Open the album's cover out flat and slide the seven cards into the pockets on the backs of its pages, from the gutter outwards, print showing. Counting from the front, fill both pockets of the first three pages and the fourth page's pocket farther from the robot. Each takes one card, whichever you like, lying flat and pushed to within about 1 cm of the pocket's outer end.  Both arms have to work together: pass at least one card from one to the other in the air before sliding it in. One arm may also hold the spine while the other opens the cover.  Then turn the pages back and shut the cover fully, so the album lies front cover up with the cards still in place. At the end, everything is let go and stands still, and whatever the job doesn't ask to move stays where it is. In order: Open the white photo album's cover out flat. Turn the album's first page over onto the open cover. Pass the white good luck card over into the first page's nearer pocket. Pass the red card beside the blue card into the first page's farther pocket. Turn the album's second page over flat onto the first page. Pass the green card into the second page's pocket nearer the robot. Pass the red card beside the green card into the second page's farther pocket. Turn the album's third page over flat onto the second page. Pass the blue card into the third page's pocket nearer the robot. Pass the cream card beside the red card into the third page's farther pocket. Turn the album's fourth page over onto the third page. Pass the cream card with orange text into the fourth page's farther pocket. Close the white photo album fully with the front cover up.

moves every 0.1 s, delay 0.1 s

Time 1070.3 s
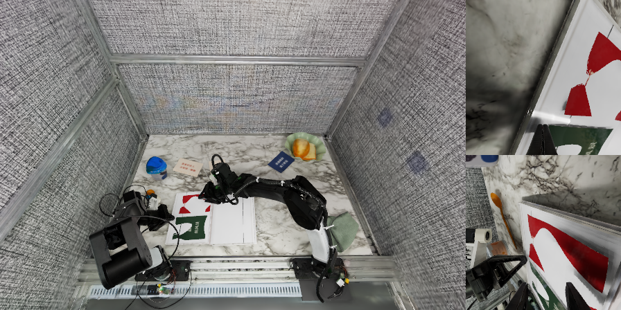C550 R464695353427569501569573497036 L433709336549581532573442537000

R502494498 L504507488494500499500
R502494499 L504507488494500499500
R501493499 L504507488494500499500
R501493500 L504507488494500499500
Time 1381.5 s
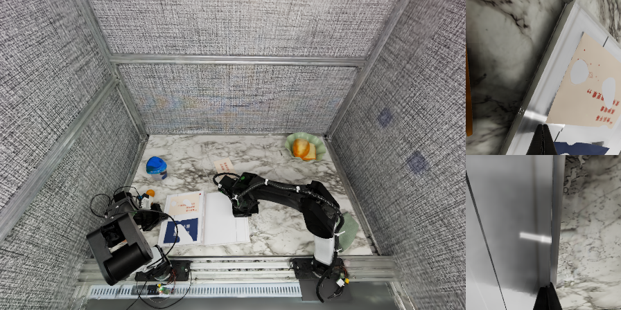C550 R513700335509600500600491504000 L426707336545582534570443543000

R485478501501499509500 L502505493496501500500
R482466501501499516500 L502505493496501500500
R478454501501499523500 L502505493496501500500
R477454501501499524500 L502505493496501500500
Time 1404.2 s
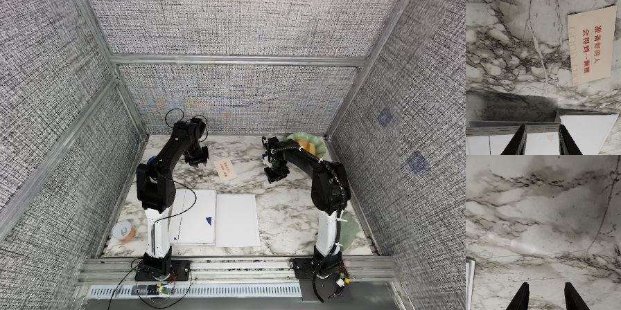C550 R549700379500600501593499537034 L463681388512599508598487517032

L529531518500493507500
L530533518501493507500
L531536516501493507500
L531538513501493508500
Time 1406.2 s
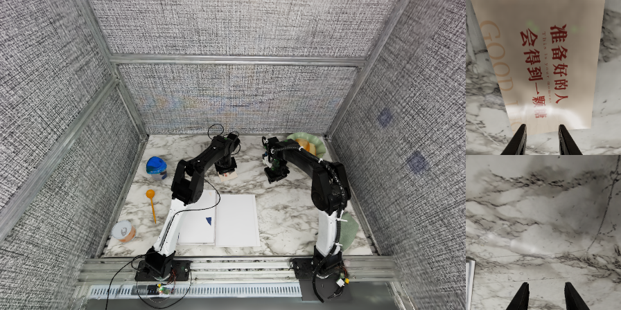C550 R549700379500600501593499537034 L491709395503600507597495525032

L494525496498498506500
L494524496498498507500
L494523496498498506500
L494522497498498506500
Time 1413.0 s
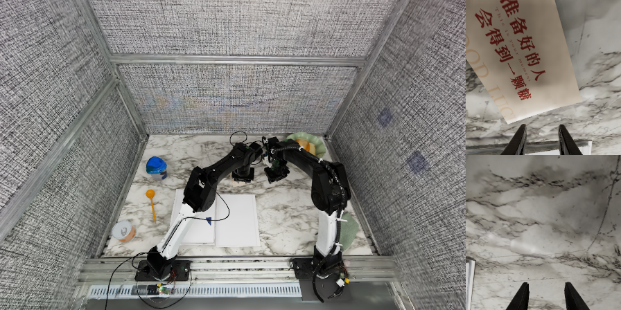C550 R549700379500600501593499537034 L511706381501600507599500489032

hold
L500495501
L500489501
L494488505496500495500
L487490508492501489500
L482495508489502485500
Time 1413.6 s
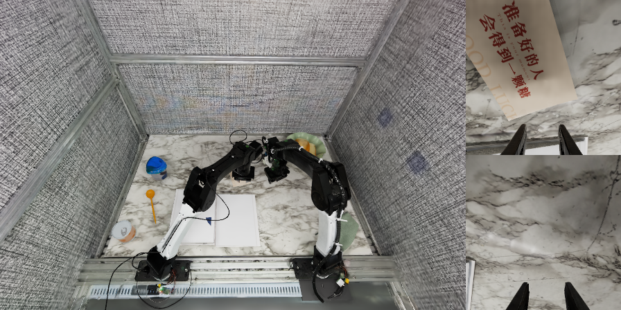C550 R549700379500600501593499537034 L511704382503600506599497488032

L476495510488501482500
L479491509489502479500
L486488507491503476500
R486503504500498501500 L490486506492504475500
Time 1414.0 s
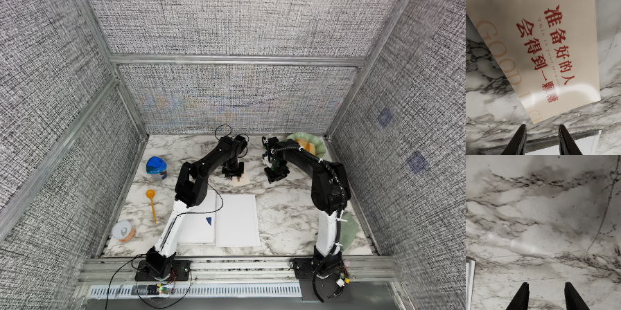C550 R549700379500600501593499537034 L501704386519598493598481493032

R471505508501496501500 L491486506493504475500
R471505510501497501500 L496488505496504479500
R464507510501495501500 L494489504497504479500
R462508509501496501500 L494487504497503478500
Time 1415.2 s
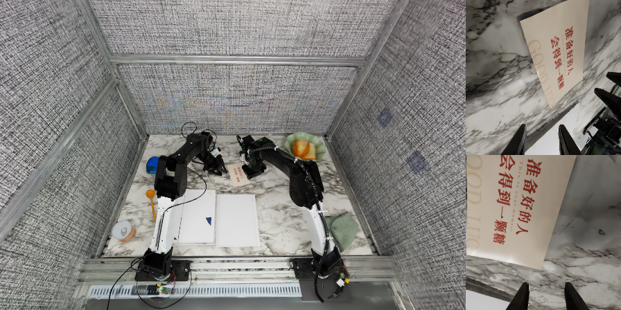C550 R521703388495600508587500549034 L487701391562577485577437498032

R466510505500496499500 L485482508503498476500
R471509505500497499500 L490482507504499479500
R483514500 L485482507504498477500
R496517495497500498500 L483480509506497475500
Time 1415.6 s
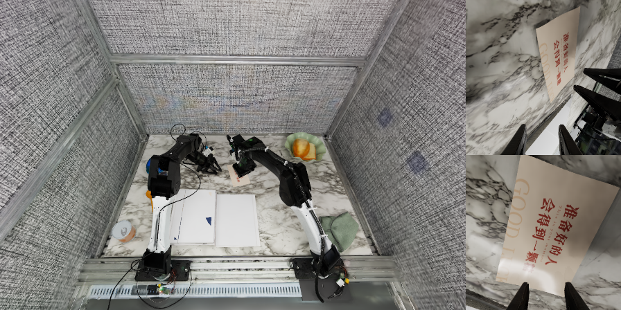C550 R510705391493599510584501554034 L480700393575565488565424501032

R502515497497501498500 L488481507505498478500
R503517498498501498500 L486482507505496479500
R502519498498501498500 L488483506506497480500
R502519498 L488485505505497481500
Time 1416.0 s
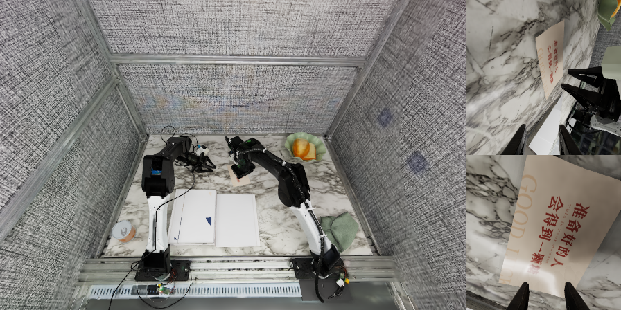C550 R510707390494599509584500554034 L475698395584554493554416501032

R501516500 L488483506506497482500
R500517501 L493485505505497486500
R500518500 L498489502503499489500
R500516500 L502490502502500492500
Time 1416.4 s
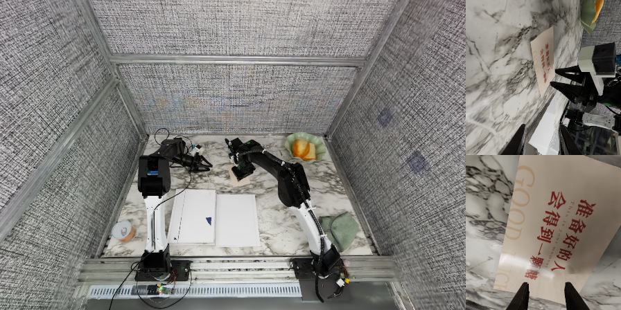C550 R510709390494599508584500553034 L471697396589545497545411500032

R502517499498500498500 L503489502503500493500
R502517498498500498500 L502490502502500494500
R503517498497500497500 L502490502502500494500
R503518497497500497500 L501491502501500495500
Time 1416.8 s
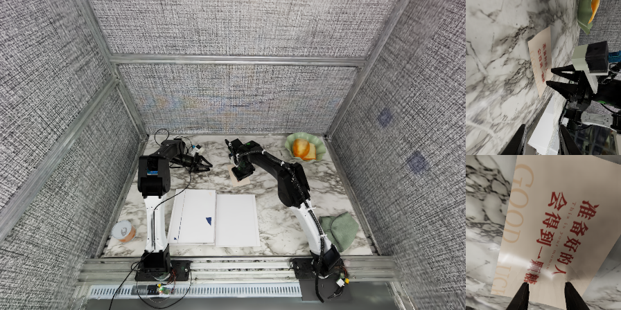C550 R510710390494599508585500553034 L471696396590542498542409499032

R503518497497500497500 L501493502501499496500
R503514497497500498500 L500496502
R503512497498500498500 L499498502
R502513497498500498500 L498499501
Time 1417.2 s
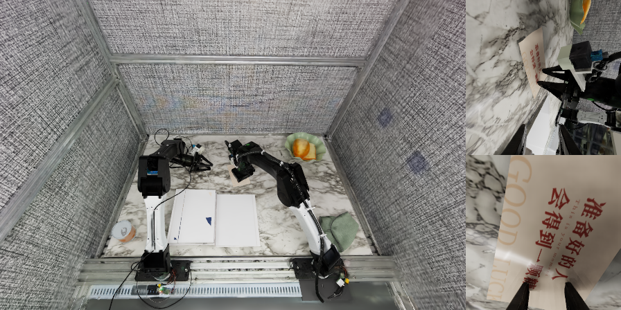C550 R511712389495600507585500553034 L472694396592539498539408498032

R502513497498500498500
R503512498498501498500
R503512497498501498500
R503512497498500498500
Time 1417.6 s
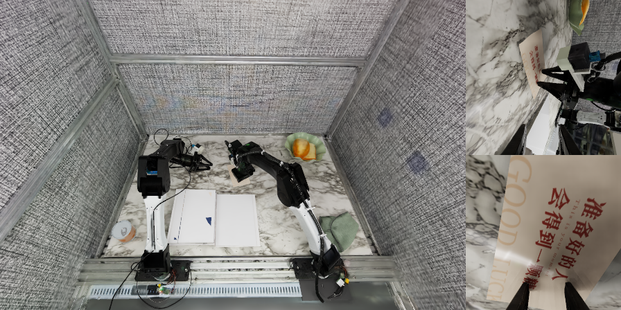C550 R511712389495600507585500553034 L471694397592538499538408498032

R502512497498500498500
R503511498498500498500
R503511498498500498500
R502511498498500498500
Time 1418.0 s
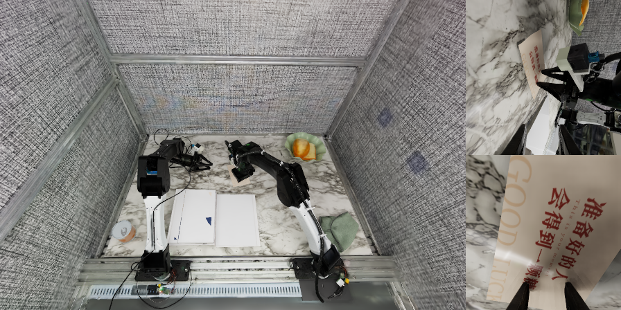C550 R511712389495600507585500553034 L471694397592538499538408498032

R502511497498500498500 L500502499
R503511497498500498500 L500502499
R503512498498500498500
R503511498498500498500
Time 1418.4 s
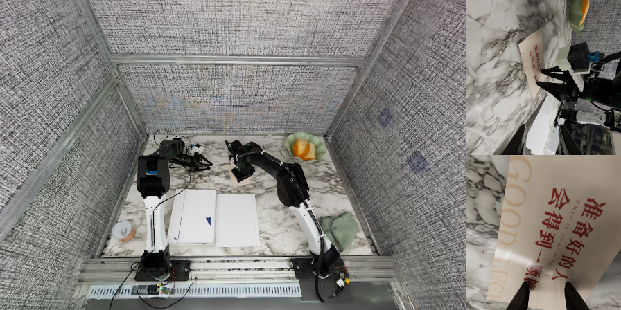C550 R511712389495600507585500553034 L471694396592538499538408498032

R503511497498500498500
R502511497498500498500
R506511497498501498500
R509512496497502498500
R513511495497503498500
R514512493497504497500
R519512492496505497500
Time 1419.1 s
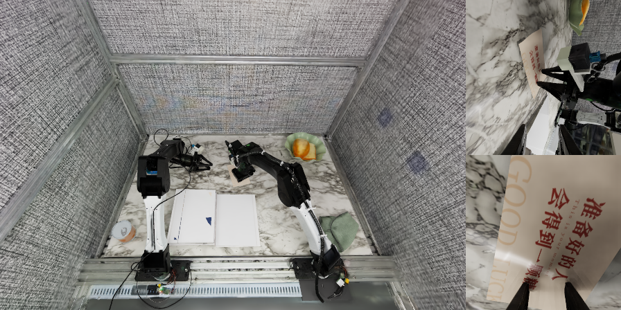C550 R511712389494599509585500553034 L471694396592538499538408498032

R524512491495506496500
R530512489494507496500
R537512487493509495500
R542513485492510494500
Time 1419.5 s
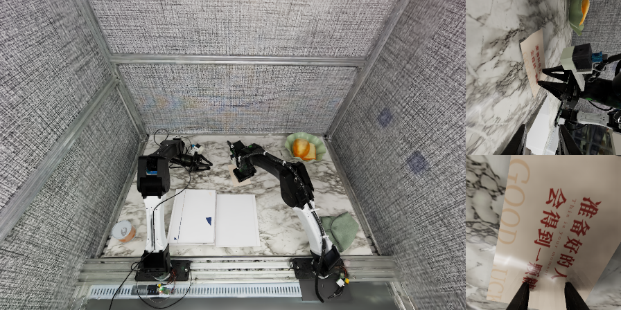C550 R513712389492599511587501550034 L471694396592538499538408498032

R544513484491511493500
R546513482491511493500
R548513480490511493500
R550513478490512493500
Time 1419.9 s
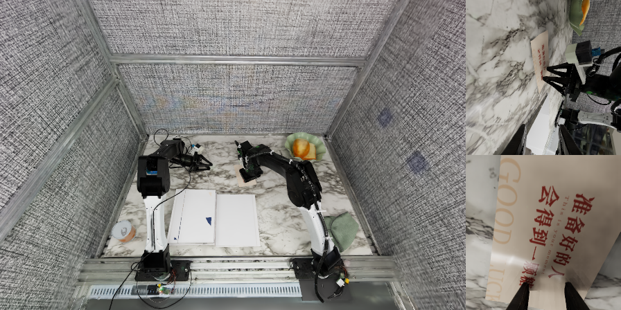C550 R521712388493599511590502544034 L471694396592539499539408498032

R550513478490512493500
R549513476490512493500
R549513476490511493500
R547513475489511494500
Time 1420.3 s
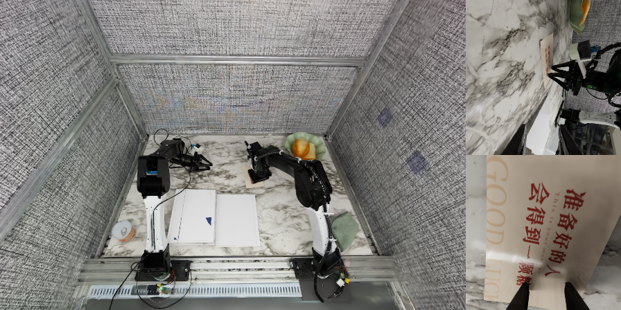C550 R533712386494599509594502533034 L471694396592539499539408498032

R546513475489511494500
R543513475489510494500
R540513474489509494500
R537513474489508494500
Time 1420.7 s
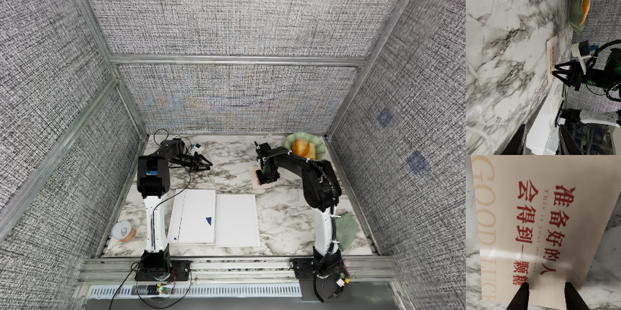C550 R541712384495600508597503526034 L471694396592539499539408498032

R535513474489508494500
R532513475489507494500
R531512475489507494500
R529513475490506494500
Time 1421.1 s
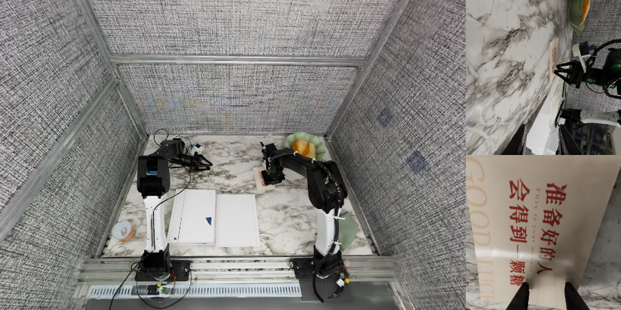C550 R546712382495600507598503521034 L471694396592539499539408498032

R528513475490506494500
R524513476490505494500
R521513478489504494500
R516504482491503495500
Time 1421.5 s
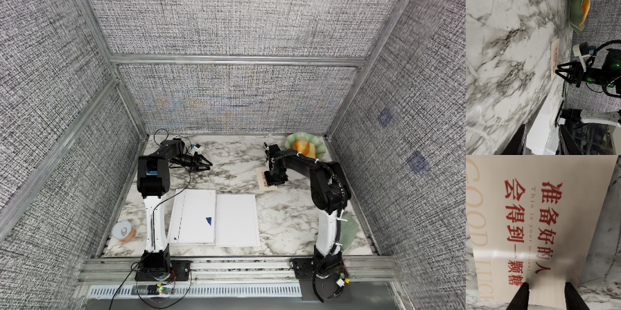C550 R549712381496600507598503518034 L471694396592539499539408498032

R513495486493502495500
R513486485493502495500
R512476486493502496500
R509477490495502497500
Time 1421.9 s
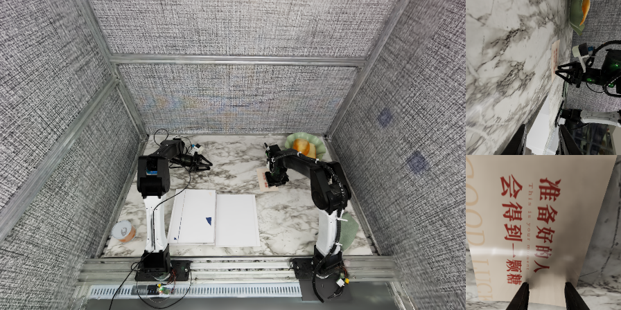C550 R551712379498600503599501517034 L471694396592539499539408498032

R505478499
R503482502
R503484503
R502484505
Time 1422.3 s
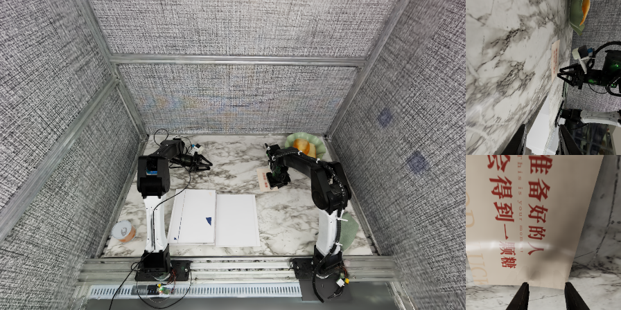C550 R552710376500600498599500516034 L471694396592539499539408498032

R501484506503501500500
R501485505503501500500
R501488503
R501492501
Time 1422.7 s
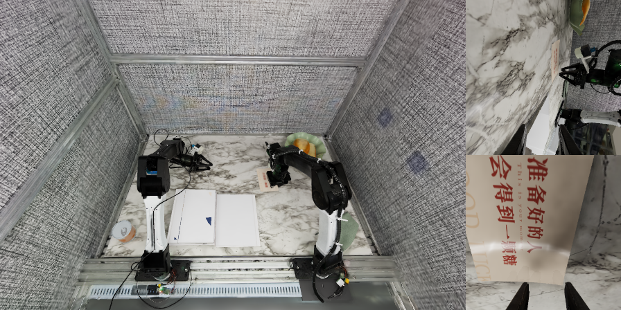C550 R553708377501600499599500516034 L471694396592539499539408498032

R500494501
R499498501
hold
hold
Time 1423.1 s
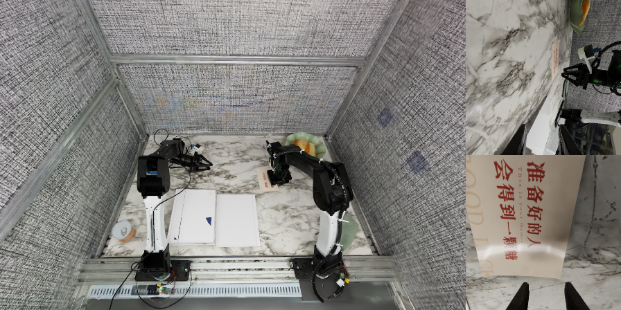C550 R553706377500600500599500515034 L471694396592539499539408498032

hold
R496500506501500500511 L515503501
R493500510501501500511 L530505501500499500500
R492500511500501500507 L532505502
R491506510498502499513 L541503505501498500500
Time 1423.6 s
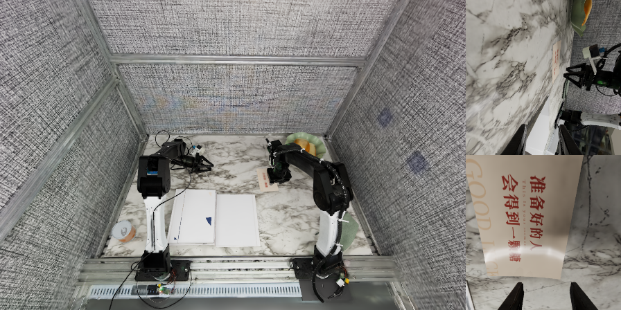C550 R552703380499600503599500514044 L475696395592539499539408500032

R492513508496502498512 L542503510502496500500
R493517504495502498507 L534503511502495500500
R491516504495502498513 L537503513503495500500
R489514505495502498512 L539503514503495499500
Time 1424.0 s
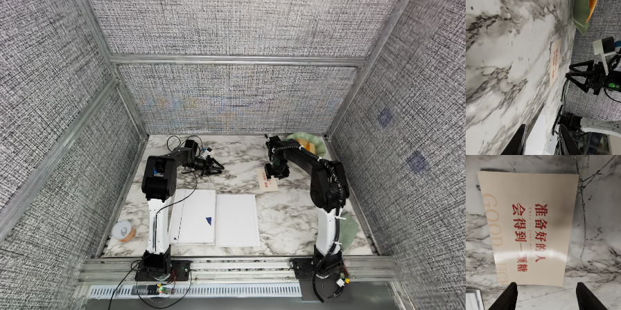C550 R550702385499600505599500511059 L487698394592539499539408502032

R489513505496501498507 L535502513503495499500
R489515505495501498513 L538501512503496499500
R490516503495501497512 L536500512503495499500
R490516504495501497507 L534501512503495500500
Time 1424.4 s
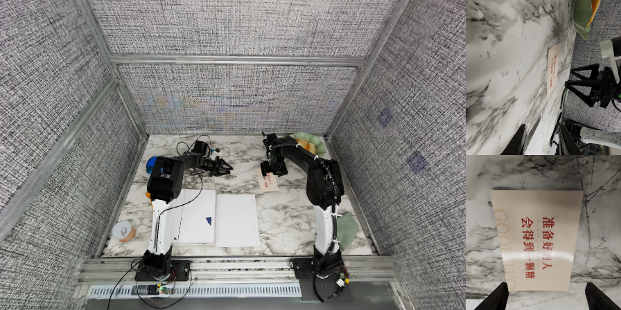C550 R548702388499600505600500509076 L499700395592539501539408503032

R493516500495500498500 L524503510502496500500
R494516498495500498512 L520503510502496500500
R495516498495500498512 L517505510502496500500
R494516500495500498507 L518507508502497500500
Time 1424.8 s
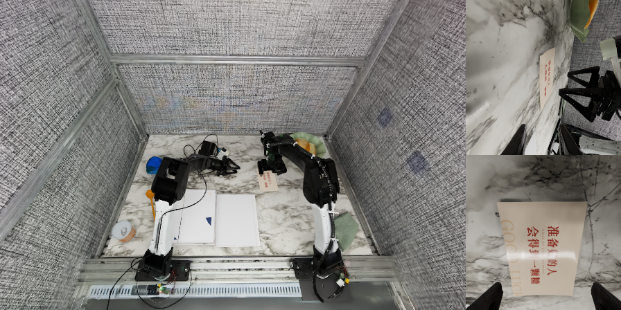C550 R546702391500600505600500507088 L506699396592539503539408502032

R493516500495500498500 L517509506
R494517498495500498500 L517511505
R494517497495500498500 L514512505
R495517496496500498500 L512513506500498500500
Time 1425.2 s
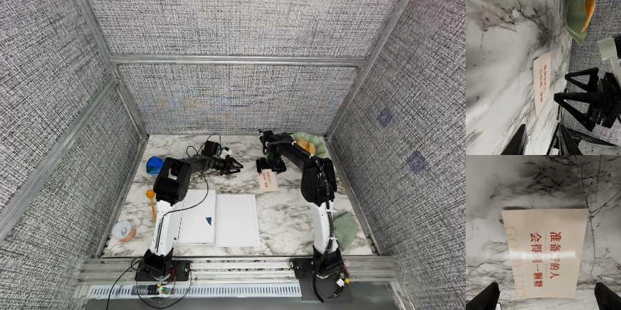C550 R545701392500600505600500506091 L511698397592539505539408501032

R495517497496499498500 L512514506
R495517498496499498500 L513516506
R495517498496499498500 L511516505
R495517497496499498500 L508516505
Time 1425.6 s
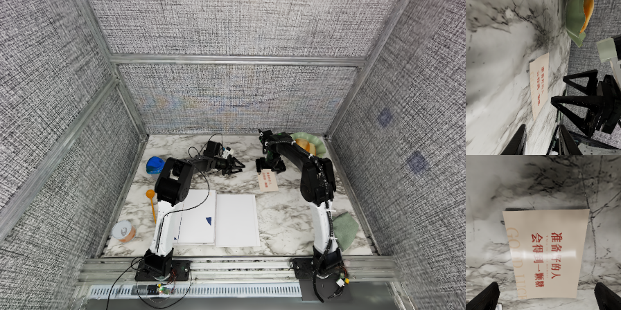C550 R544701393500600505600500505091 L513698397592539506539408502032

R496517495496499498500 L505514506
R496517495496499498500 L504513507
R496517496496499498500 L504513506
R497517496496499498500 L504511505
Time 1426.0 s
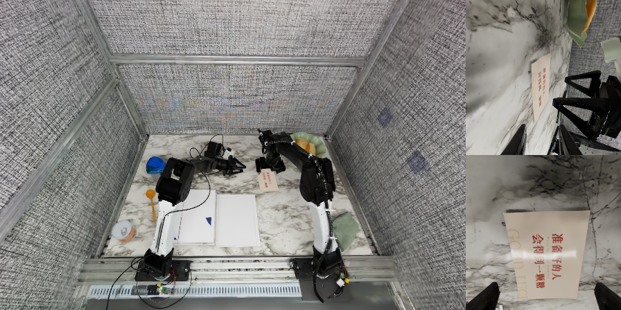C550 R544702393500600504600499505091 L514700397592539506539408503032

R497515496496499498500 L503504504
R498509498 L503497504
R500502499 L502495503
L501498501
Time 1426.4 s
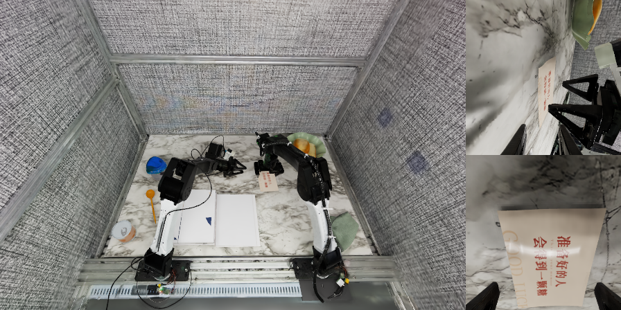C550 R543706392502600500600498506091 L515702398592539507539408502032

hold
L500501498
L500501498
L499501499
L499501499
L499501499
L499501499
hold
L499501499
R499503500 L498502497499499500500
R497507499501499500500 L496502495
R497510499 L496502495
R498514498 L497499497
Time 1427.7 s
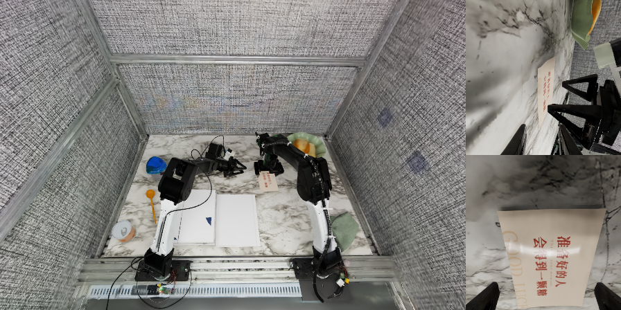C550 R543707392502600501600498506091 L514704397592540506540408504032

R498515498 L499494500
R498515499 L499493501
R498514500 L499493501
R498515499 L499493501
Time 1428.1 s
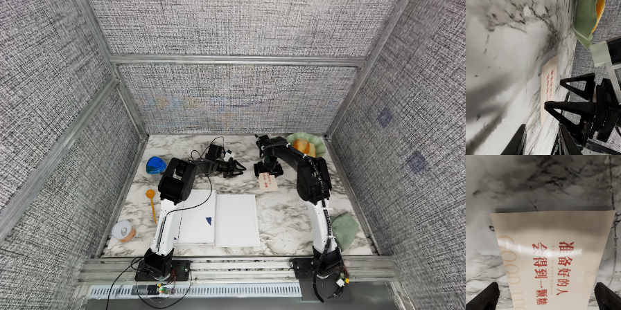C550 R543709392502600501600498506091 L514704397592540506540408504032

R498513498 L499493501
R499514497498499500500 L499493501
R499515496 L500493501
R499516494497499499500 L500493501
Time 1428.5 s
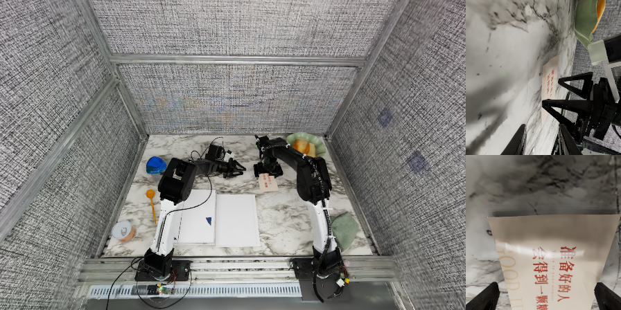C550 R543710392502600502600498506091 L514704397592540507540408504032

R500518494496499499500 L500495501
R500518493496499499500
R499517493496499499500
R499514494497499499500
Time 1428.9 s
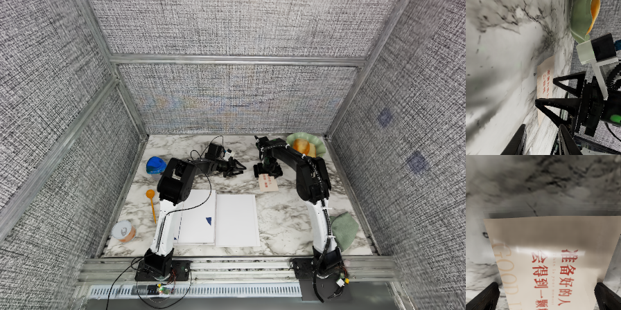C550 R543712392502600501600498506091 L514702397592539507539408503032

R499513495
R499513495
R499513494
R499512495
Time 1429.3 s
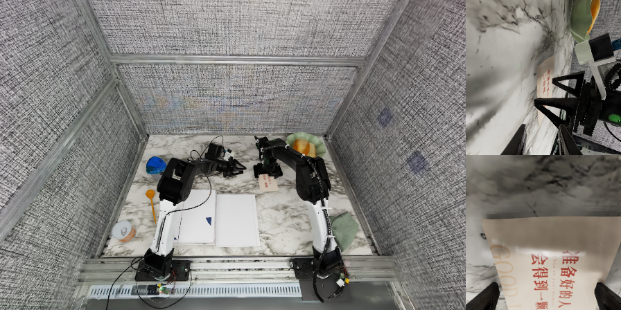C550 R543712391503600501600497506091 L514702397592539507539408503032

R500511494
R500511494497499499500
R500511494497499499500
R500512494497499499500
R500511494
R500511494
R500511494497499500500
R500511494
R500512494497499499500
R501512493497499499495
R501512493497499498495
R502512494497499498495
R503512494497500497495
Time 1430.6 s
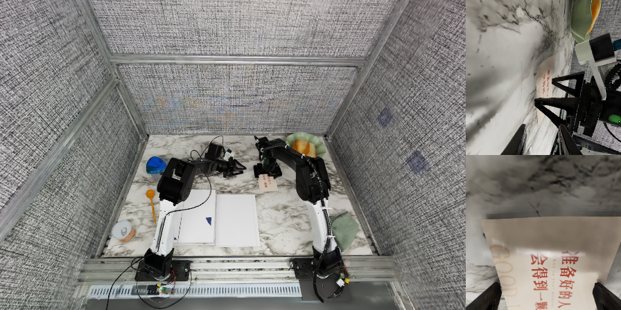C550 R543712391502600501600498507087 L514702397592539507539408503032

R503511494497500497495
R504511494497500497495
R504511494497500498495
R504511495497500499495
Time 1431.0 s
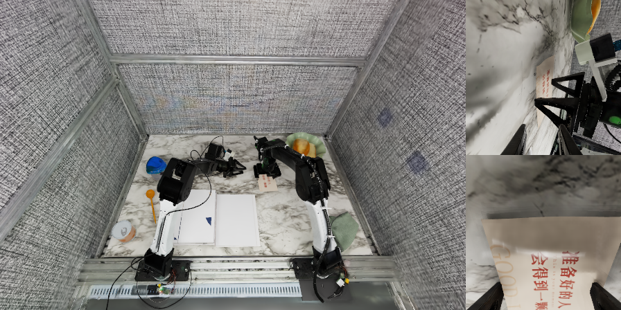C550 R542712392502600501600498507082 L514702397592539507539408503032

R504511495497500501495 L505502500
R504510494496500502495 L510504501
R504510494496500505495 L514506502
R502510493495500507495 L519508503
